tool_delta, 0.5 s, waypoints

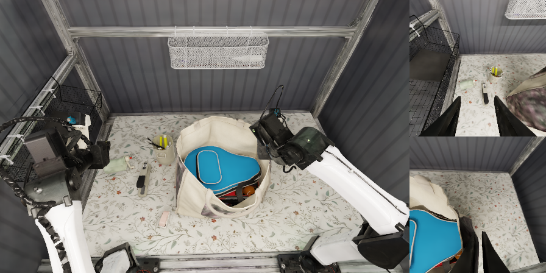R 217 565 438, 15 71 69, 99 -13 -8, 13. L -312 503 391, -1 51 86, 100 0 2, 54. Camera 865, 0 77 64, 100 0 0

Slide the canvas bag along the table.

R500497499501500501532 L500500500500500500499
